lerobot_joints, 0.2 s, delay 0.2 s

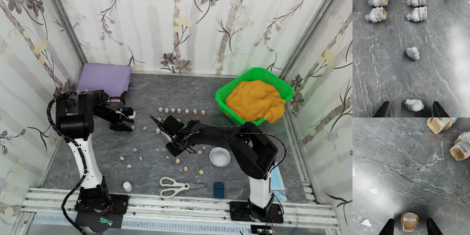R joints 54 112 74 -36 3 7, 252 27 19, 19 18 -97, 72 -70 1, 37. L joints 11 123 79 -56 46 105, 363 257 19, -1 -71 -70, -100 1 0, 43. Camera -155 18 877, 56 1 -83, 5 -100 2
{"right_j1.pos": 53.6, "right_j2.pos": 112.2, "right_j3.pos": 73.6, "right_j4.pos": -35.9, "right_j5.pos": 2.8, "right_j6.pos": 6.8, "right_grip.pos": 39, "left_j1.pos": 11.4, "left_j2.pos": 122.9, "left_j3.pos": 78.9, "left_j4.pos": -56.4, "left_j5.pos": 46.0, "left_j6.pos": 105.0, "left_grip.pos": 45}

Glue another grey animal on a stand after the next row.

{"right_j1.pos": 53.5, "right_j2.pos": 112.3, "right_j3.pos": 73.5, "right_j4.pos": -35.5, "right_j5.pos": 2.8, "right_j6.pos": 6.7, "right_grip.pos": 40, "left_j1.pos": 11.0, "left_j2.pos": 122.9, "left_j3.pos": 77.9, "left_j4.pos": -55.6, "left_j5.pos": 46.2, "left_j6.pos": 104.9, "left_grip.pos": 46}
